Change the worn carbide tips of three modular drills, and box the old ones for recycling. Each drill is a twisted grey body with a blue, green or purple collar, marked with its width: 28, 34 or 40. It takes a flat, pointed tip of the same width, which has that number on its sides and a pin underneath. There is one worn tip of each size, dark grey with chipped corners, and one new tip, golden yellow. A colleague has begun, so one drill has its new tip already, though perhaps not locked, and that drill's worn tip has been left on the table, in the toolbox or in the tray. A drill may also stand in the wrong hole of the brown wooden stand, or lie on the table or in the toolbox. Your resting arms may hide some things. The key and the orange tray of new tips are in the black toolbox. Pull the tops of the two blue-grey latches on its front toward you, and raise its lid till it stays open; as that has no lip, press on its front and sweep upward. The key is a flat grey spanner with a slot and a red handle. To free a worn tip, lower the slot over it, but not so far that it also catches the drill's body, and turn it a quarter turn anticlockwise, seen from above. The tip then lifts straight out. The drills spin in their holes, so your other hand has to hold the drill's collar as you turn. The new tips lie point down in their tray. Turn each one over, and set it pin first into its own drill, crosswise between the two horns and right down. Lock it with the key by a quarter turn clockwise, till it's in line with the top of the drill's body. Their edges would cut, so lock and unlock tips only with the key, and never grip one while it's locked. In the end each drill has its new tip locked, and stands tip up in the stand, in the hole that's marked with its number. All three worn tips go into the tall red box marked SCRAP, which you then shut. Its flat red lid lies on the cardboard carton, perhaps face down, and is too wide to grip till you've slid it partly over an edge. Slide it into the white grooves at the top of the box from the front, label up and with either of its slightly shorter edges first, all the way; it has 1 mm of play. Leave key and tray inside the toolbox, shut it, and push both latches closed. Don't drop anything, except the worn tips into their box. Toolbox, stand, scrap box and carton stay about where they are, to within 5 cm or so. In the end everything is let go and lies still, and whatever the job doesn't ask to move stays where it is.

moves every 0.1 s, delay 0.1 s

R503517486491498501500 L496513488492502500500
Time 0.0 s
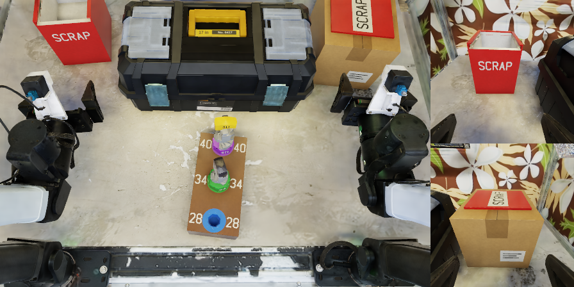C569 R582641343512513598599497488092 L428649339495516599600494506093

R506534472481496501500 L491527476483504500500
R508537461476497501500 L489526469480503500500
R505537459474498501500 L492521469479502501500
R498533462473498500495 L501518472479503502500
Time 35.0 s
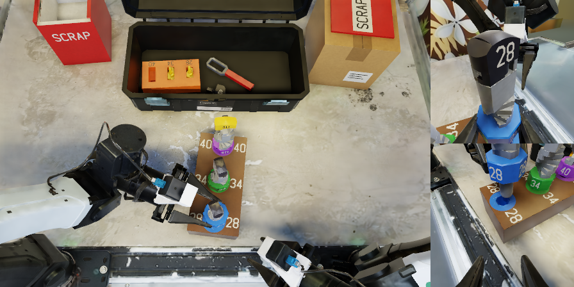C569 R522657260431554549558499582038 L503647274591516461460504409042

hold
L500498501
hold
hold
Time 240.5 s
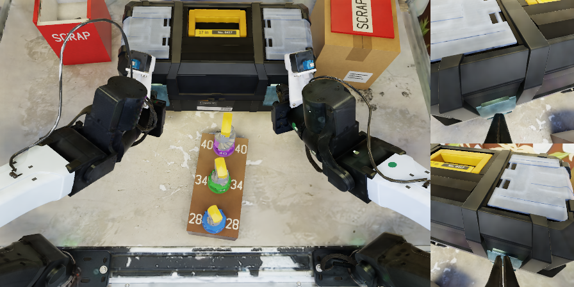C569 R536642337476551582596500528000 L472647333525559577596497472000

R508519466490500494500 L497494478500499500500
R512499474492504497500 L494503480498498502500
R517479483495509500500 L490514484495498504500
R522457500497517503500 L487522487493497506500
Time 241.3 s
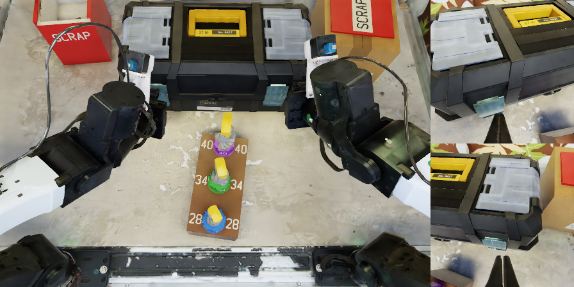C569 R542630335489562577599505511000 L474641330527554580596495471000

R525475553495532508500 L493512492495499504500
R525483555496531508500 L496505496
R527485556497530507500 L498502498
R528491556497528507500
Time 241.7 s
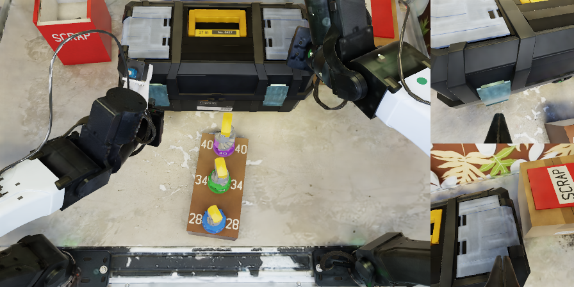C569 R548624354507568573597511480000 L472645327524559577596497472000

R528496555497527506500
R529502552498525505500
R529505550498523504500
R527505543499519502500
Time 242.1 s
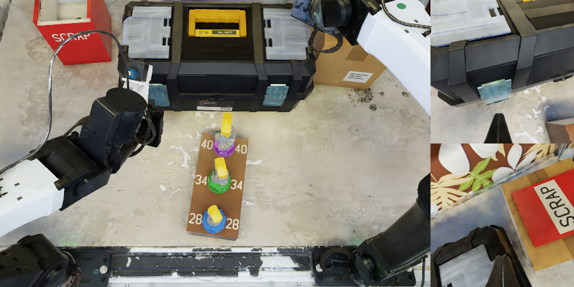C569 R556626375520573566588515456000 L472645327524559577596498473000

R525504537499516501500
R521501530501513501500
R518498529503512501500
R513505518503509500500
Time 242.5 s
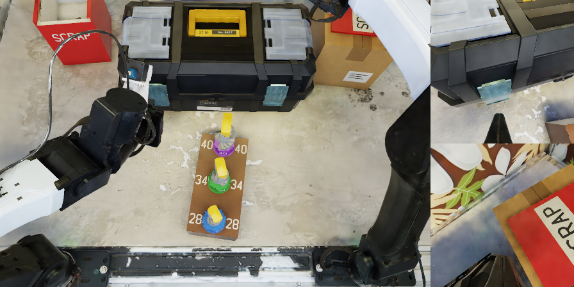C569 R562631388527575560581517444000 L472645327524559577596498473000

R509512509502506499500
R505509501502504498500
R504502502503504498500
R504494504505504499500
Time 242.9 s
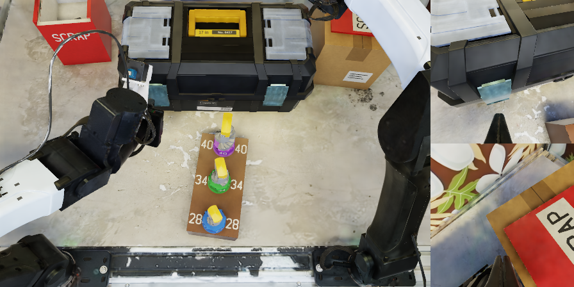C569 R564636390529577558579515440000 L472645327524559577596498473000

R503491505505504499500
R503491504505503499500
R504492503504503499500
R503493502504503499500
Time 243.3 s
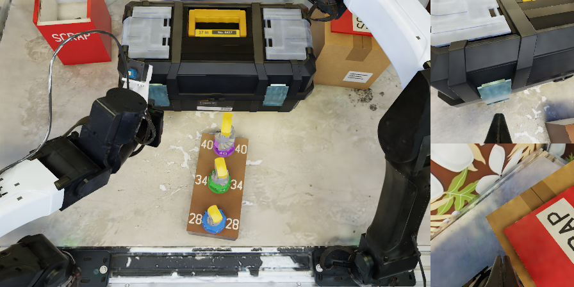C569 R565635391529575559578517440000 L472645327524559577596498473000

R502494501502502499500
R501496500
R500496500
R499496500
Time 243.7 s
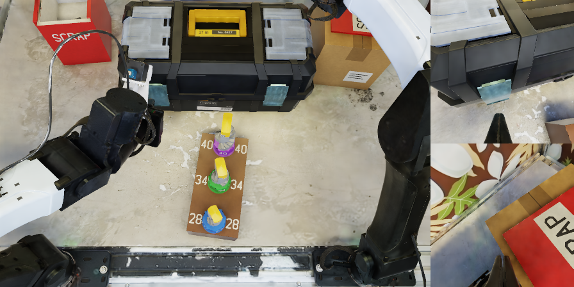C569 R565635391531574560577517438000 L472645327524559577596498473000

R499497500
R499497500
R499497500
R499497500
R500497500
R500498499
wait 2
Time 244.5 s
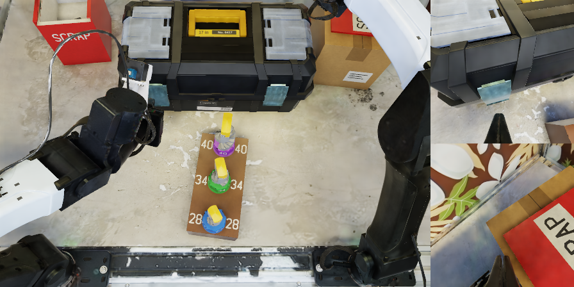C569 R565634392532574560577517438000 L472645327524559577596497473000

R499503500501499500500
R499507501502499501500
R501512499
R502513496500499500500
R501505498
R501498499
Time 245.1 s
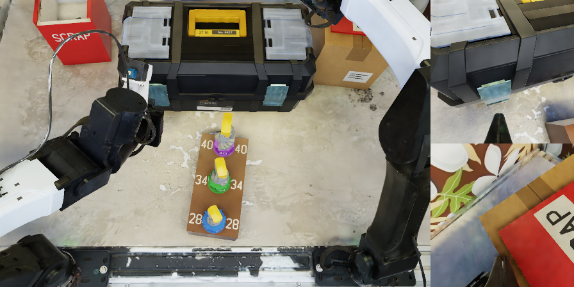C569 R565639391532574559577516438000 L472645327524559577596497473000

R505498498
R509497497502499501500
R516497493
R523497491
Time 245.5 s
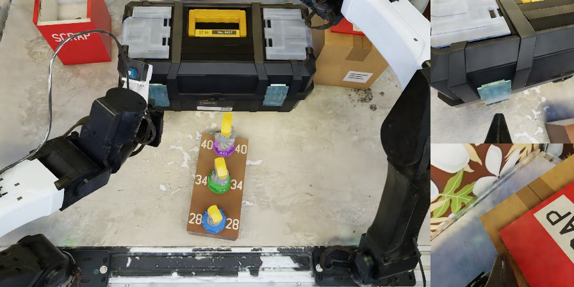C569 R566639391531574560577518439000 L472645327524559577596497473000

R529499488
R527501489
R524504487
R522506487
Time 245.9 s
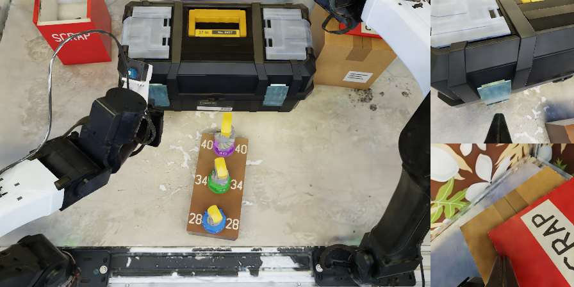C569 R574637387532573561576519438000 L472645327524559577596497473000

R520506488
R516507490498498500500
R509507493498498500500
R503507496498497500500
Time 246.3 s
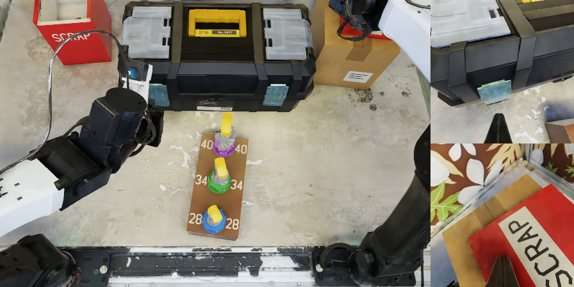C569 R581637384532573561576519437000 L472645327524559577596497473000

R498504494496497500500
R497502492494498500500
R496487495497498501500
R495472500500498502500
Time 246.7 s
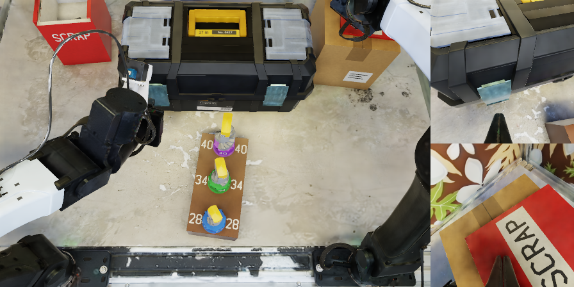C569 R581637383533574559576517437000 L472645327524559577596497473000

R491469498510500508514
R485473491517501515507
R480483470522501521506
R476483459526501526500
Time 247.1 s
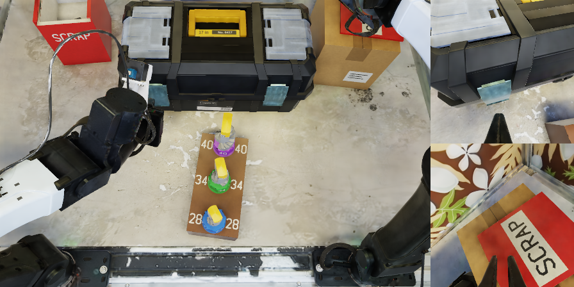C569 R580630380529571564574526438008 L472645327524559577596497473000

R473483453530501529506
R472482455533502531500
R474487459534501532506
R476491462534499532500
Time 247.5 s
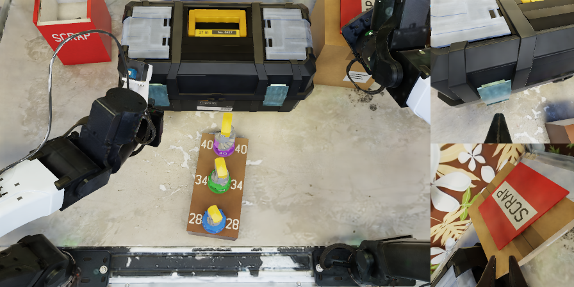C569 R575629360516560579561556445013 L472645327524559577596497473000

R483494469534497531506
R488494474535495530505
R499491485534494528507
R509489492533493525500
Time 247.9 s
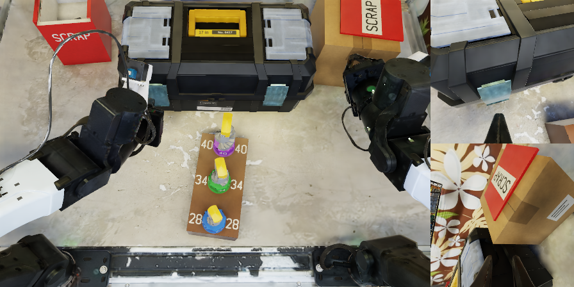C569 R572634346503540592541583463021 L472645327524559577596497473000

R521484501531493522506
R524483504529491519500
R532485509525492517506
R537487510523492515500
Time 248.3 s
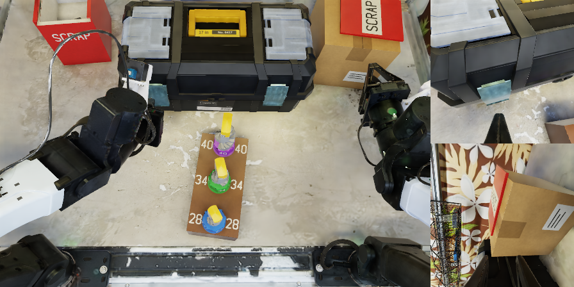C569 R584638346500521598520596480029 L472645327524559577596497472000

R538488511519494513500
R535488511516494511500
R531483513515496508500
R531484513513498506500
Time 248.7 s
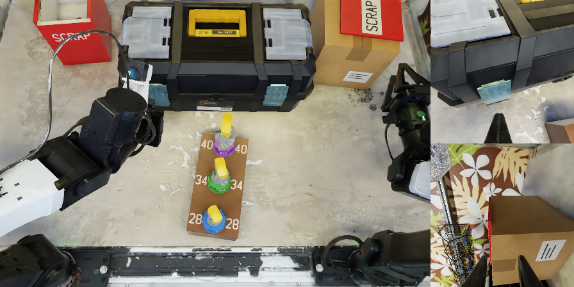C569 R602642350502511599503599489032 L472645327524559577596497472000

R517490512509497503500
R505494512505497500500
R495494508504496499500
R494496503503496498500
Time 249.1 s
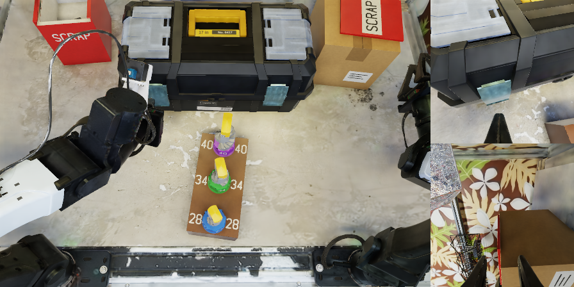C569 R610640354504504600498600496032 L472645327524559577596497472000

R493500500502496499500
R493500500501497499500
R493500500501497499500
R493500500501497499500
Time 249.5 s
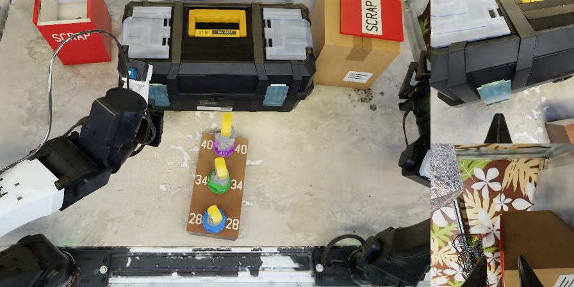C569 R610640355503504600498600496032 L472645327524559577596497472000

R494500500501497499500
R496500499
R497501499
R498501499
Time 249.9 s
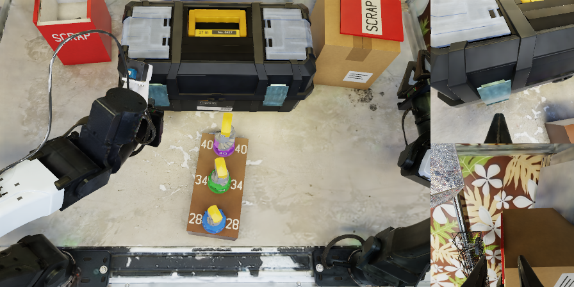C569 R609639355501503600499600497032 L472645327524559577596497472000

R499502499
R499502499
R500503499
R500503499
R500502499
hold
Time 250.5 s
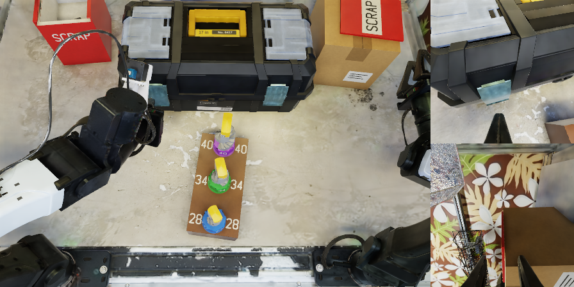C569 R609639355500502600499600498032 L472645327524559577596497472000

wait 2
R495500500501492499500
R490499500503485499500
R492499500503481499500
R498496501505481499500
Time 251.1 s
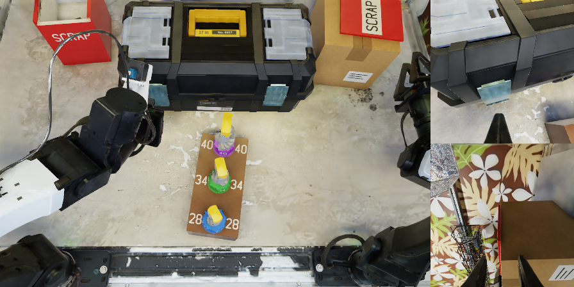C569 R606641355492503600499600497032 L472645327524559577596497472000

R502491503506484499500
R503492503505486500500
R502493502504489500500
R504493502504492500500
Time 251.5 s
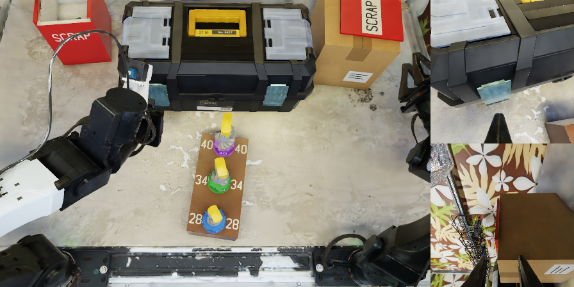C569 R607642355478500598500600500032 L472645327524559577596497472000

R505494502503494501500
R506494502503496501500
R505493507502498501500
R503493511
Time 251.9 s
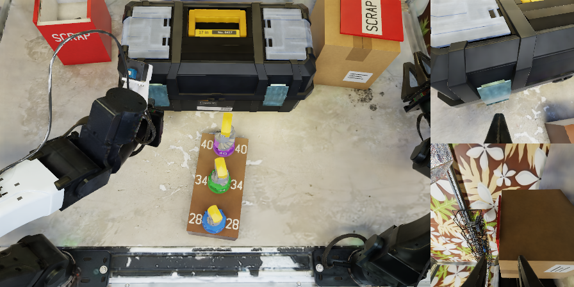C569 R607641356472498596499600501032 L472645327524559577596497472000

R502494510
R503498507
R502501504
R503501504
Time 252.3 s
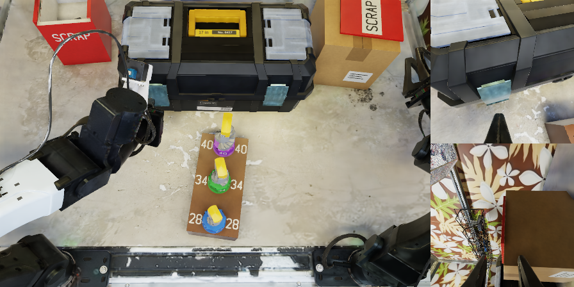C569 R608640357471497596501600503032 L472645327524559577596497472000

R503500504
R503500504
R503500503
R503500502
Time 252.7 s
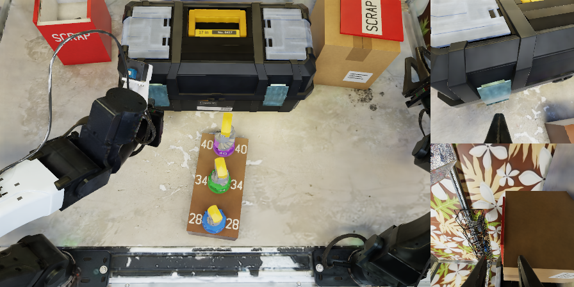C569 R608640358471497596500600503032 L472645327524559577596497472000

R502500501
hold
hold
hold
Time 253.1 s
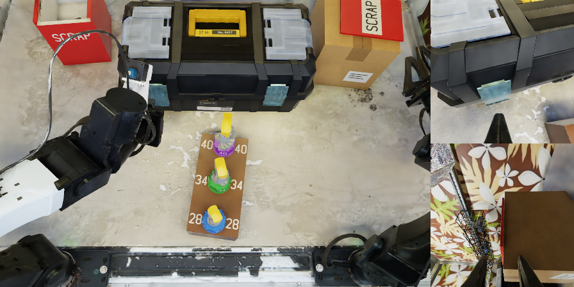C569 R608640358471497596499600502032 L472645327524559577596497472000

hold
R495505493498504498500
R490510486495508497500
R479518475488511497494
R473518468485513495494
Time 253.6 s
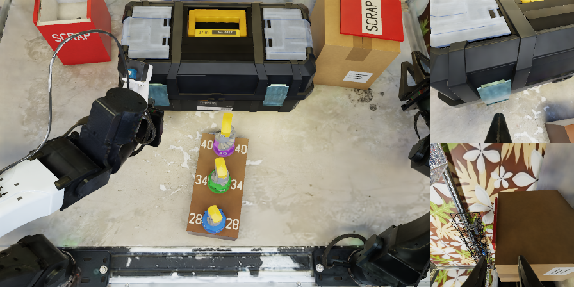C569 R606644356475502597497600497031 L472645327524559577596497472000

R468517463481513492494
R466522459477513490500
R469521461476512489495
R474522463475512488500
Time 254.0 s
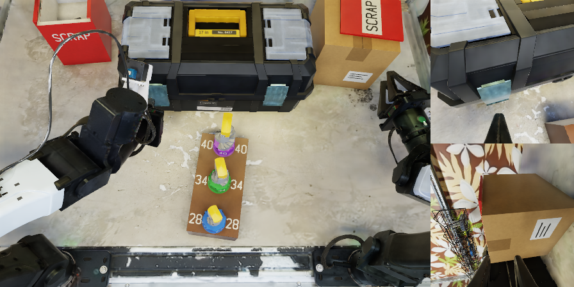C569 R592645345484518597503598482023 L472645327524559577596497472000

R481521468474512486495
R484521469472512484500
R485513476471510480495
R486500483472508475500
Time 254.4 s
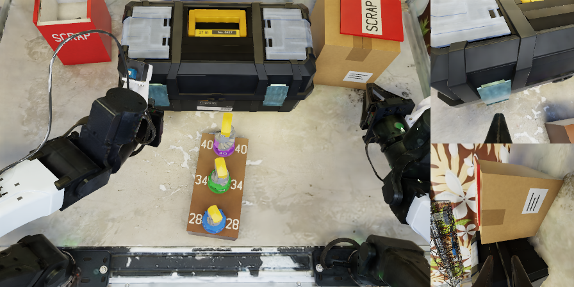C569 R581643337493535593514593466017 L472645327524559577596497472000

R486487497472504471495
R487482506472501468500
R493483521472499466500
R496486529472496465500
